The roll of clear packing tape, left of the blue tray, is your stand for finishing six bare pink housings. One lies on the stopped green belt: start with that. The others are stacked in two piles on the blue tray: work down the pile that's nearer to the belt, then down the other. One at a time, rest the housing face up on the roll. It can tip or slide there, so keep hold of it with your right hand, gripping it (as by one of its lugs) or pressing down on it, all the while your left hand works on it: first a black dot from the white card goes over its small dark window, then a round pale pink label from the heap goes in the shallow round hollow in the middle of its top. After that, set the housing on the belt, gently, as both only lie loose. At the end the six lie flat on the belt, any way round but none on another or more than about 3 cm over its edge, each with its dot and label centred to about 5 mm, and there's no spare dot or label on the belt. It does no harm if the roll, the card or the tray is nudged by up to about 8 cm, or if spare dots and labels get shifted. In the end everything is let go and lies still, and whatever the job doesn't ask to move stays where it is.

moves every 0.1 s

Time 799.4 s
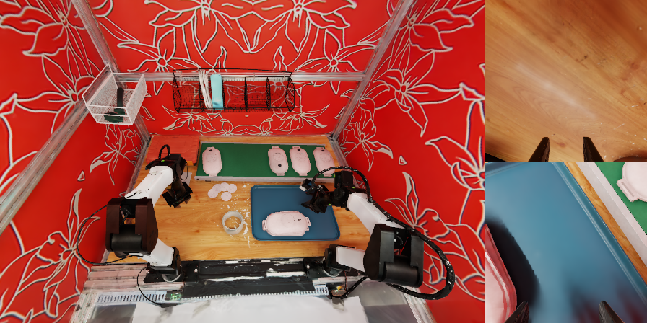C551 R574692353448577537548490587058 L441692348500600496576503565031

R499490477499480500500 L478507545503490500500
R499490476499479501500 L478508545503489500500
R499491476498479501500 L478508542503489500500
R500491475498479501500 L478509542502488500500
R500490474498479501500 L478510542502487500500
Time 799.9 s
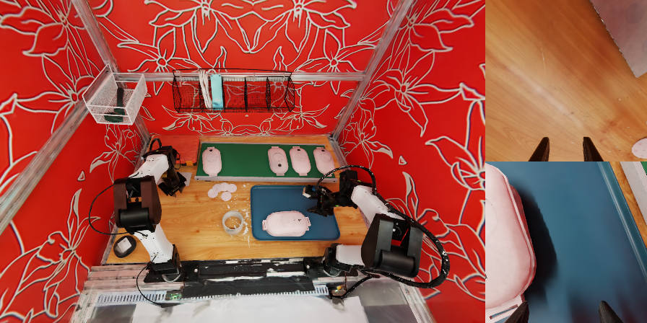C551 R577692346445581522527492596058 L432696363500600497566502575031

R501490474498480500500 L478510542502487500500
R502491473497480500500 L477510541501486500500
R504492473497481499500 L478510540501486500500
R504493474496482499500 L479510537500487500500
R502493478497486499500 L486509524499490500500
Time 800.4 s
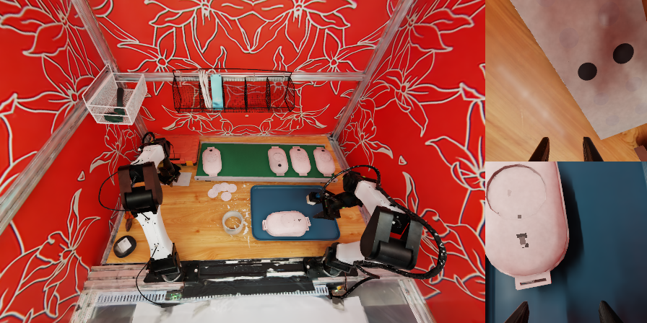C551 R581692339446584508506495600058 L422700380500600500553500585031

R500496482497489500500 L489508518498491500500
R500499484498491501500 L491507514498492499500
R500501486497493501500 L490507515498493499500
R499501487497494501500 L490507513498493499500
R498500487497495502500 L493507510498494499500
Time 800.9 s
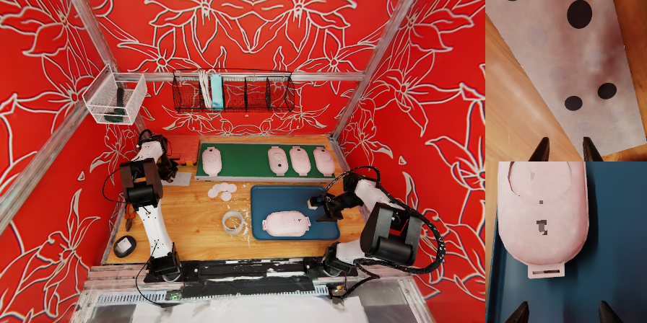C551 R582693336448585501496496600058 L418702386500600500546500589031

R497500487497496502500 L495507509498495499500
R496500487497496502500 L496507508498496499500
R496500487497497503500 L496507508498496499500
R496500487496497503500 L495507508498496499500
R496500487496497503500 L496507506498496499500
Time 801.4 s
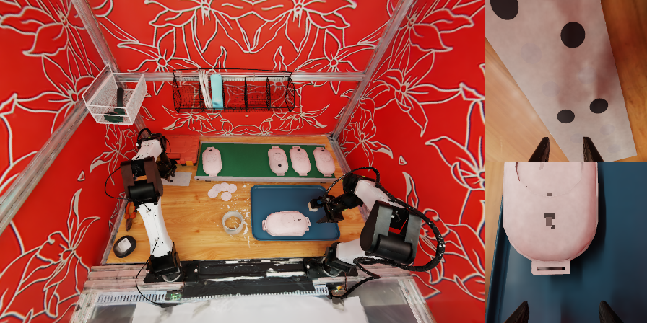C551 R583695335449586499492496600058 L416703389500600501543500590031

R495499488497498503500 L498506504498497499500
R495497489497499503500 L500506502497497499500
R495496490497500503500 L500505501497498499500
R495496491497500503500 L500505502
R495496491497500503500 L501505501
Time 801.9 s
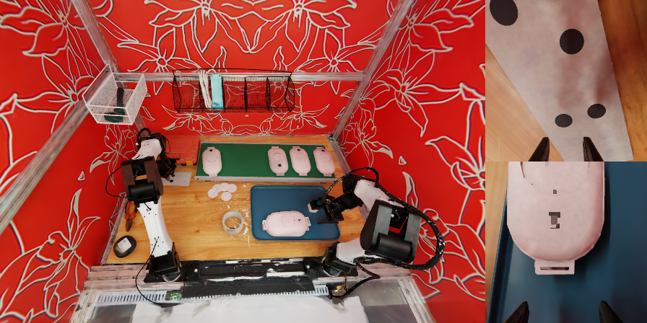C551 R583695334449586497490498599058 L416703390500600499541500591031

R495496491498500503500 L501505500
R495496493499500503500 L501503499
R496496496
R497496500
R498498501
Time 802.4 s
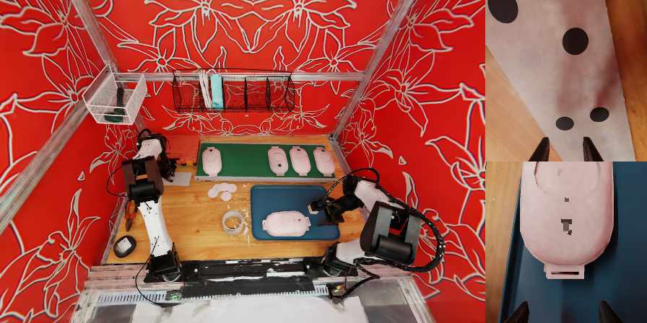C551 R582694332447585495490500599058 L416704390501600498540502591031

R499499502
R499499502
hold
hold
hold
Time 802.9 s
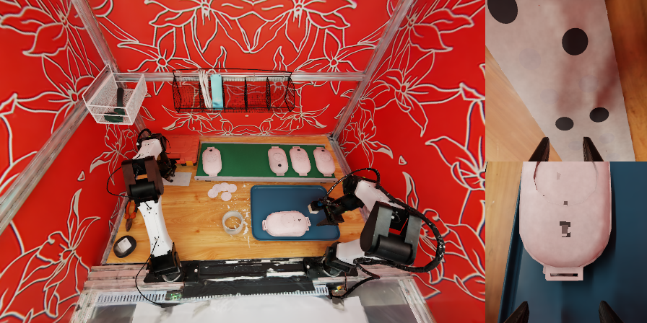C551 R582694332446584496490499600058 L416704390501600498540502591031

R497505500 L501504500
R493511499500501500500 L501509499
R494510500 L501509499
R493511502 L501510498
R493510505 L501511497
R492511503501502500500 L501511497
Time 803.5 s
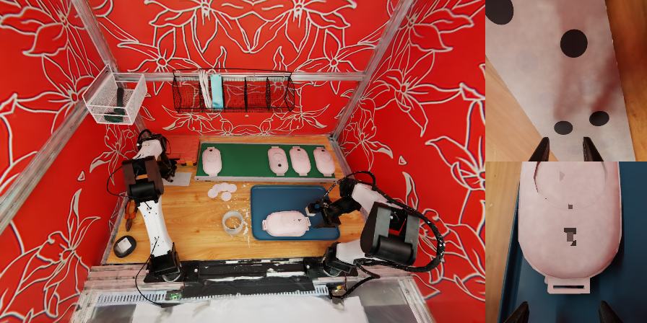C551 R579698331446584495491500600058 L416705390500600498540501591031

R493510503 L501511497
R496507504 L501509498
R495506505 L501510498
R495506505 L501511497
R493506504 L501512497
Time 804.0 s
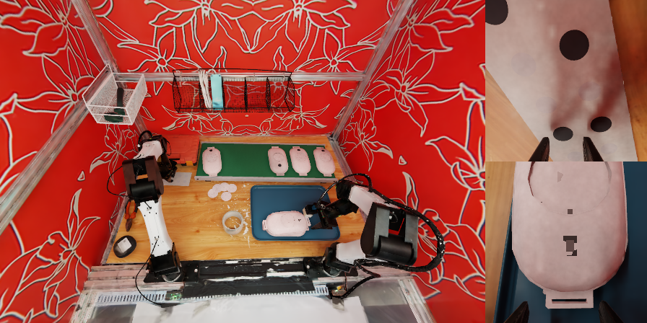C551 R577700331446584496492500600058 L416707390500600498540501591031

R494506503 L502513497
R495504504 L501511498
R497503504 L501509498
R498502504 L501507498
R499502503 L501506497
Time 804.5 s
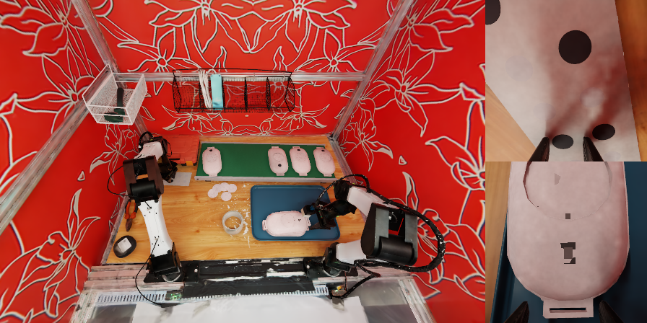C551 R576701331446584496493500600058 L416709390500600498540501591031

R499502503 L501506497
R499502503 L501504497
R499501502 L501503498
L501503497
R499501500500500500466 L501503497499500500482
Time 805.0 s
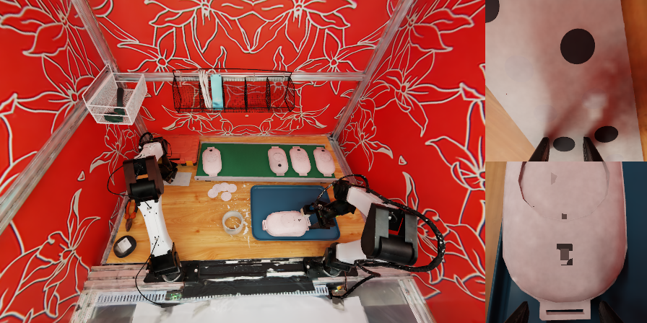C551 R576701331446584497493499600050 L416709390500600498540501591026

R500500500500500500466 L501503497499500500482
R500500500500500500482 L501503497499500500490
R500500500500500500488 L501503497
R500500500500500500488 L501503497
R500500500500500500488 L501503497
L502503497499500500506
L502502496
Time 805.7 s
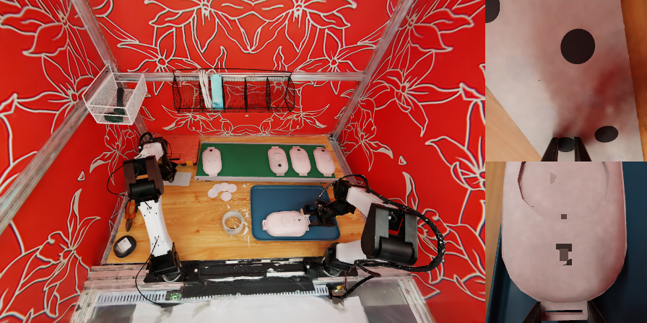C551 R576701331446584497493499600037 L416709390500600499540501591016

L501503497
L501503497
L501503497
L501503497
L501503497
L501503497
L501503497
L501503497
L501503497
L501503497
L501503497
R498487500500500501490 L501495497
R496474500500500503490 L501489497
R492460499500501504490 L501484498
R488451499499502506490 L501480498
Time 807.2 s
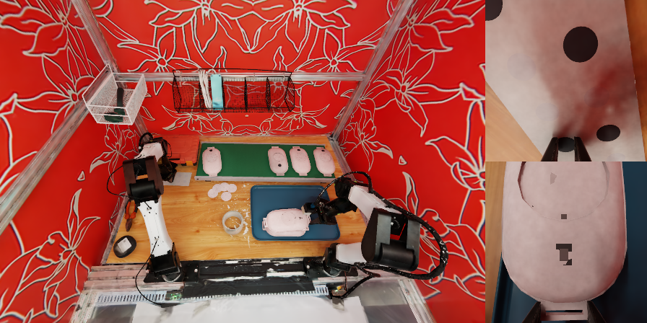C551 R576695332446584499493496600037 L416709389501600498540502591016

R485454495498502507490 L501477500
R474461490496508508490 L500472503
R465468486495514508490 L500468504
R470476489496513506490 L500471504
R471485491495517506490 L506471497503503501500
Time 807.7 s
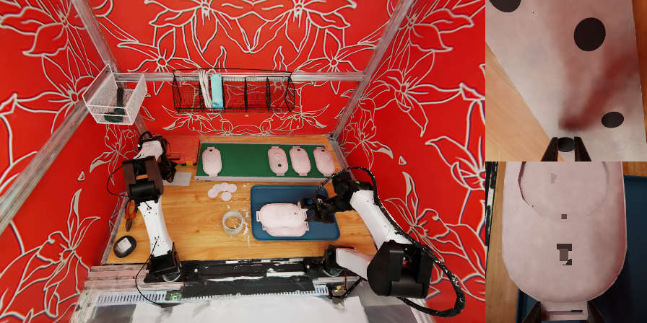C551 R567683330443582505500494600037 L416707387501600495540504591016

R471493494494519505490 L511470491504506501500
R467496495495521505490 L516469484504509501500
R467493500498523504490 L519469481505511501500
R470494505499525503490 L521471483506512501500
R471494510500526502490 L520475484506512501500
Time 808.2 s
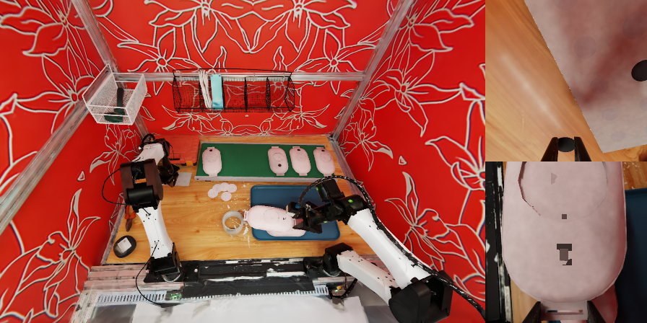C551 R553682321442581508515501599037 L422702378501600493548506588016

R472494513501526502490 L519476485506512501500
R472493516503527502490 L519477485506513501500
R471492518505528502490 L520477485507513501500
R469490519506529503490 L520477485507513501500
R466487521508530504490 L520477485507512501500
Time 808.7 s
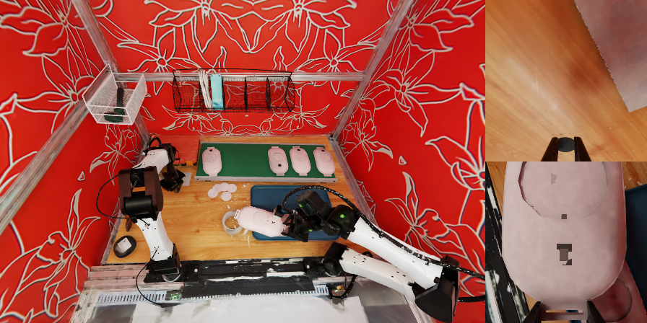C551 R543684317448584516534503594037 L430700367501600493559505581016

R463486522508531506490 L519478485507512501500
R457484522509534506490 L519478484506512500500
R451480522510536508490 L519479483506512500500
R458473525511529511490 L513481491505510500500
R454469526512530514490 L514482490505509500500
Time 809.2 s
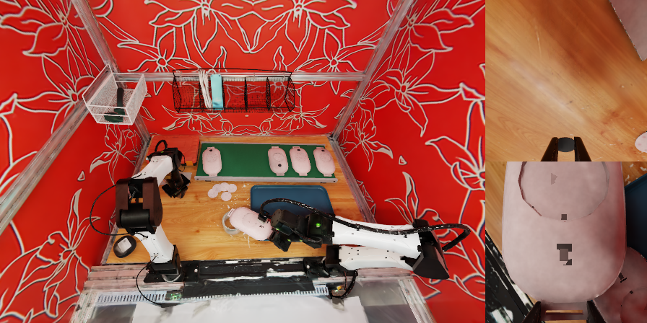C551 R531688314462588527556499583037 L437696359500600495568504573016

R451468524513532515490 L515483489505510500500
R453471520512526513490 L514484488504509500500
R451474517511527513490 L515482488505509500500
R451474517511530513490 L515482486504509500500
R456475516510525511490 L513484487504508500500
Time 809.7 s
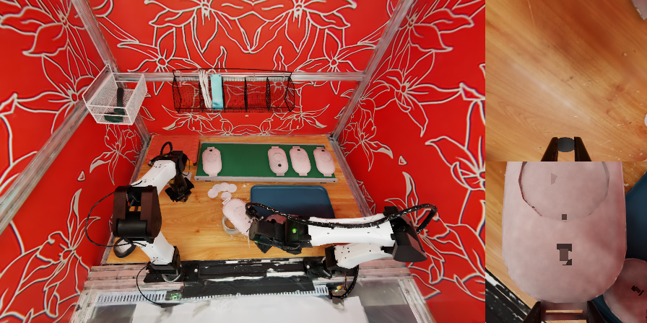C551 R516686314469586540576497565037 L443695353500600496574503567016

R456481513510525511490 L514484485503509500500
R459486513510528509490 L515484484503509500500
R464487512510524508490 L513485485503508500500
R469498512510520508490 L514484483503509500500
R478508514510518507490 L515484481503509500500
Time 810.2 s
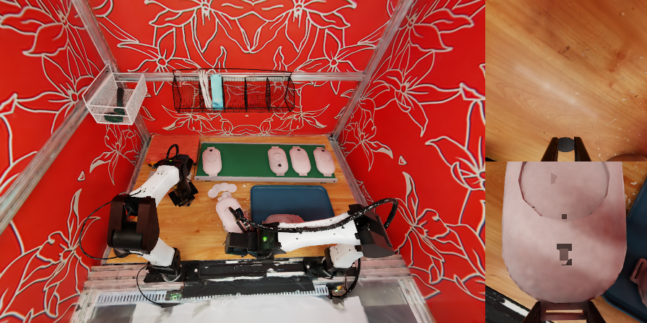C551 R505689313478586547589497546037 L448693346499600496580503560016

R483511514510514506490 L519484476503511500500
R484510511509509506490 L520483474502511500500
R486502509508506508490 L519483474502511499500
R489500508507504508490 L518484475502509499500
R491499509508504506490 L512487482502506499500
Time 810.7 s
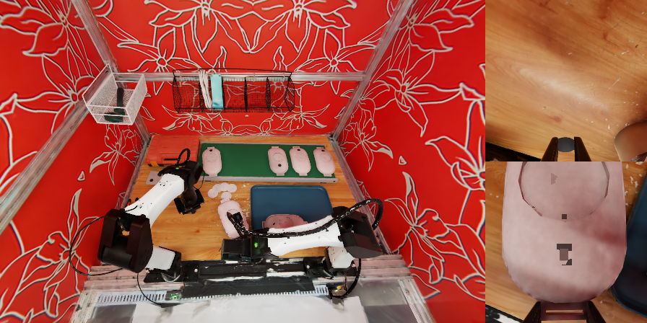C551 R504696312482586548592497540037 L456690336499600497589502546016

R492500508507503504490 L511488483502505499500
R491500507507503504490 L511488485502504499500
R492501507506502504490 L511488484502505499500
R493500507506502504490 L509488488502503499500
R494500507506502503490 L507489490502502499500
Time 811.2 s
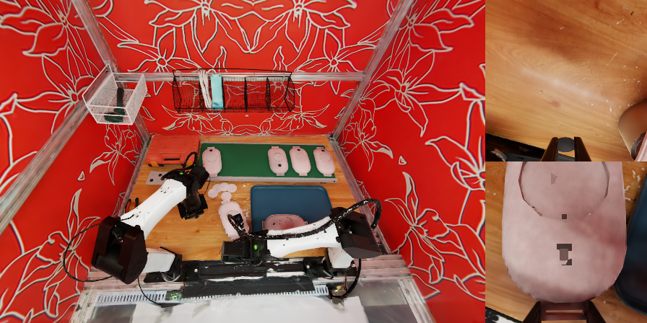C551 R503697311481586548592499538037 L459689331499600498591502541016

R494501505505501502490 L506490491501502499500
R495502505505501502490 L506490490502502499500
R495504504505501502490 L506489491502502499500
R496505504505501501490 L506489490502502499500
R496505503504501501490 L506489491502503499500
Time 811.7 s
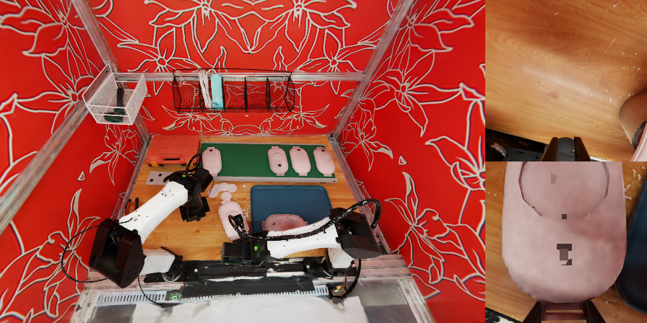C551 R503698311481585549593500537037 L462688328499600497593502537016

R497505503504500500490 L504490493
R497505503503500500490 L502491495
R497505503503500500490 L501491497
R497504503503500500490 L501491498
R497504503503500500490 L501491498
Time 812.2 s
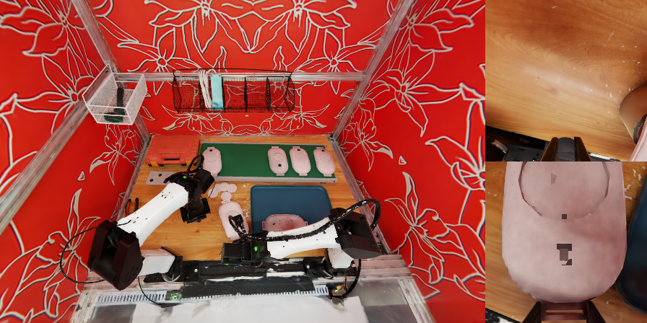C551 R503698311481585549593500537037 L462687327499600497593502536016

R497504503503500500490 L501492499
R497504503 L501494500
R498503503 L501496502
R497502503 L501497503
R497502503 L502497503
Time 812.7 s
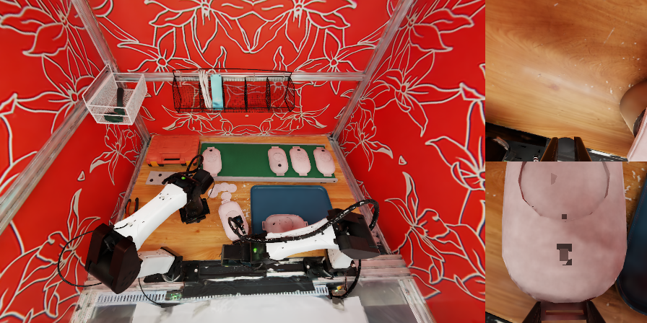C551 R503698311481584551593498537037 L462686326499600498593502536016

R498502502 L502497503
R497501502 L501498502
R497501502
R497501502
R497501502
R497501502
R497501502
R497501501
R497501501
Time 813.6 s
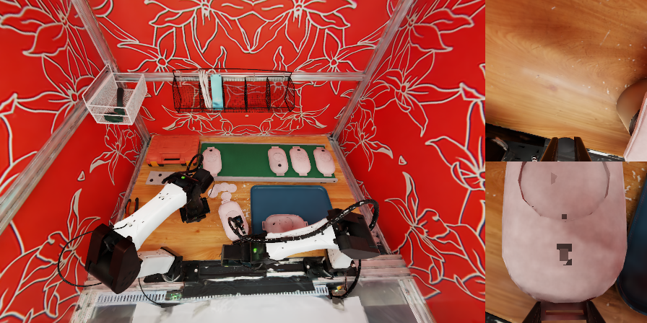C551 R503698311481584551593498537037 L462686327499600499593501536016

R497501502501500501536
R497500502501500501536
R499498501504500502523
R501493500507500503500
R503492499512500505500
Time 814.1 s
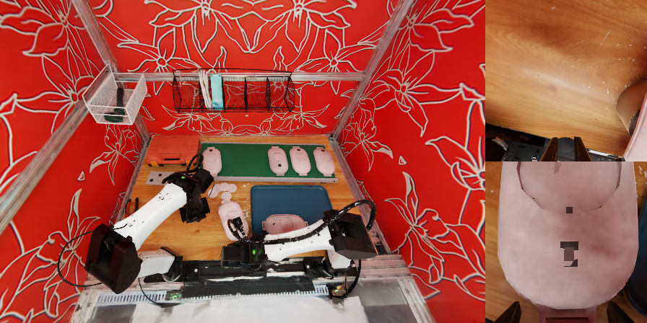C551 R503701310480583552592498538071 L462685327499600499593501536016

R503489498516501507500
R501486499519502509500
R499483502520503511500
R498482506520503512500
R499484508521503512500
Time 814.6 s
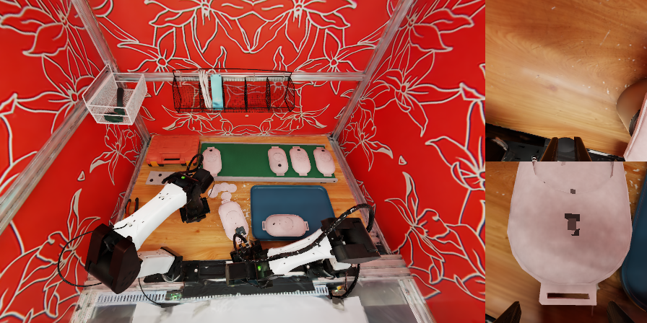C551 R504702308474571565592497540071 L462685327499600499593501536016

R498485509521503512500
R496485509521503512500
R495486509521503512500
R496486509521503512500
R497485507516503510500
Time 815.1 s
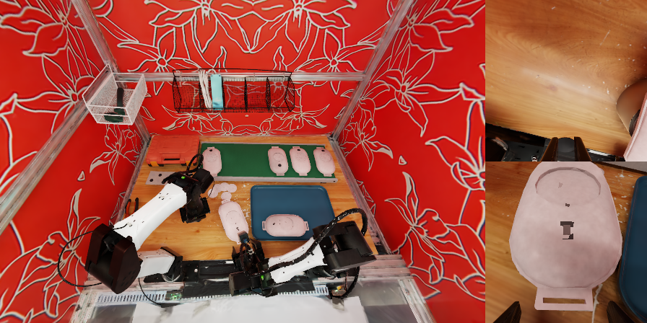C551 R504702310468554578592497539071 L462685327499600499593501536016

R497484505511502508500
R496483504507502507500
R498486503506502505500
R500488503505502503500
R501489503505501502500
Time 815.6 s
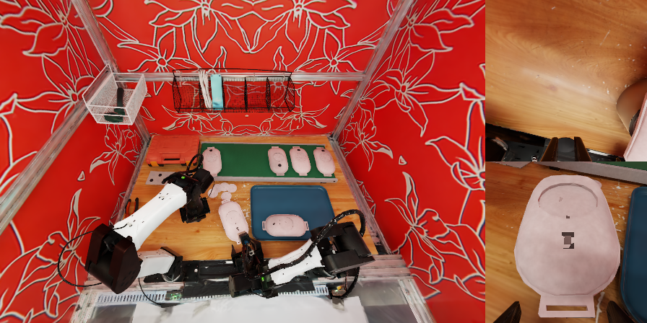C551 R503700311467548581593499538071 L462685327499600499593501536016

R501490502504501502500
R501492501
R500494500
R500496500
R500497500
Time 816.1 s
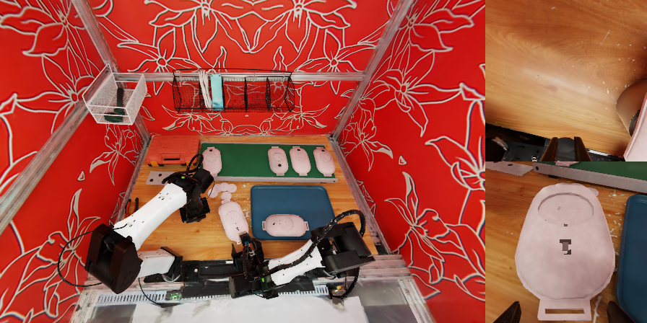C551 R503699311467545583593499537071 L462685327499600499593501536016

R500497499
R500498499
hold
hold
hold
